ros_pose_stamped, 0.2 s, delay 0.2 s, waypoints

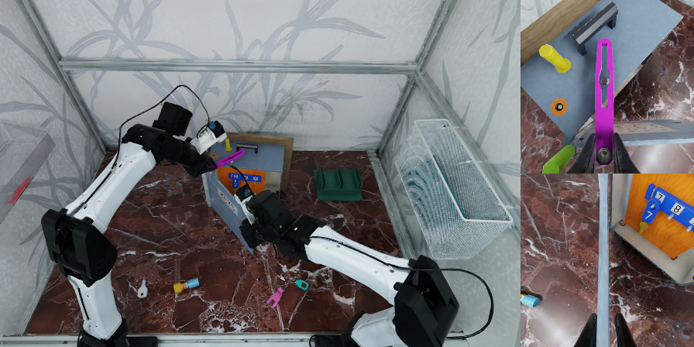R 283 -27 186, 57 44 -70, 61 -79 0, 14. L 422 79 270, 37 -50 -78, -81 -59 -1, 16. Camera -151 -43 902, 65 -2 -76, -1 -100 2
right_pose: {position: {x: 0.2827, y: -0.0272, z: 0.1860}, orientation: {x: -0.871, y: -0.299, z: -0.369, w: 0.128}}
right_gripper: {position: 0.0142}
left_pose: {position: {x: 0.4225, y: 0.0786, z: 0.2702}, orientation: {x: 0.840, y: -0.428, z: 0.298, w: 0.147}}
left_gripper: {position: 0.0156}

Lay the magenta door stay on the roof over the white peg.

right_pose: {position: {x: 0.2822, y: -0.0268, z: 0.1860}, orientation: {x: -0.870, y: -0.299, z: -0.370, w: 0.128}}
right_gripper: {position: 0.0143}
left_pose: {position: {x: 0.4214, y: 0.0793, z: 0.2672}, orientation: {x: 0.843, y: -0.426, z: 0.295, w: 0.145}}
left_gripper: {position: 0.0000}
